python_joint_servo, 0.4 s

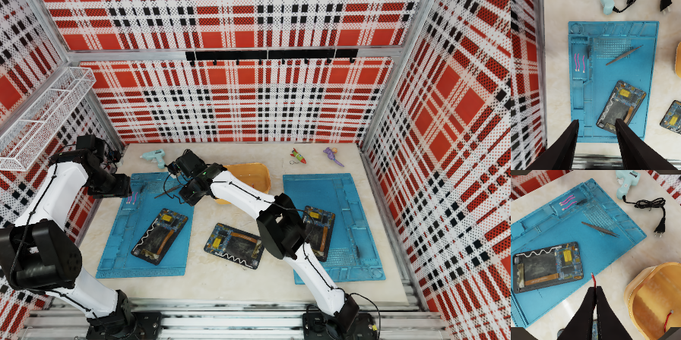R joints 49 138 126 -43 -4 -7, 388 163 124, 32 49 -81, 83 -55 0, 2. L joints 12 93 83 -64 2 9, 350 372 185, 29 3 -96, 5 -100 -1, 49. Camera -135 -86 873, 65 2 -76, 1 -100 -2
right.servo_j([0.860, 2.400, 2.204, -0.758, -0.074, -0.114])
right.gripper.move(0.002)
left.servo_j([0.205, 1.620, 1.454, -1.109, 0.041, 0.149])
left.gripper.move(0.049)

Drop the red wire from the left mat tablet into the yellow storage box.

right.servo_j([0.648, 2.380, 2.212, -0.889, -0.017, -0.032])
right.gripper.move(0.000)
left.servo_j([0.186, 1.569, 1.427, -1.122, 0.057, 0.176])
left.gripper.move(0.053)
